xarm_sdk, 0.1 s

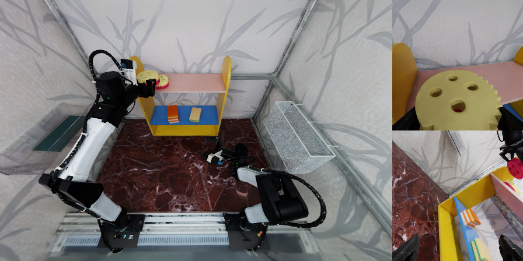R 313 -100 224, 34 94 5, 50 -22 84, 95. L 504 173 495, 97 -26 -5, -26 -97 5, 83. Camera -50 -59 799, 64 0 -77, 0 -100 0
right.set_servo_cartesian([313.1, -100.4, 223.7, 86.6, -33.1, 162.3])
right.set_gripper_position(840)
left.set_servo_cartesian([504.2, 172.7, 495.0, 136.1, -86.2, 29.1])
left.set_gripper_position(737)

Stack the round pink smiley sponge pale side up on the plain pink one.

right.set_servo_cartesian([313.1, -100.4, 223.8, 86.6, -33.1, 162.3])
right.set_gripper_position(850)
left.set_servo_cartesian([505.7, 171.9, 494.9, 133.7, -86.2, 31.3])
left.set_gripper_position(564)
